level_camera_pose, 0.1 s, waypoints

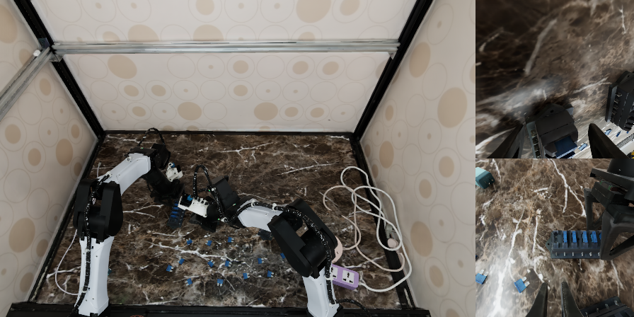R -157 857 417, -77 63 11, 14 0 99, 15. L -229 902 504, 39 91 -17, 91 -41 -11, 64. Camera 929, -1 79 62, 100 1 0
R461714354423563511514500599015 L443725376539591483591459489064

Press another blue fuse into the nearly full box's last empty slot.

R460709356419559499512519598016 L440720377536592485592462489065
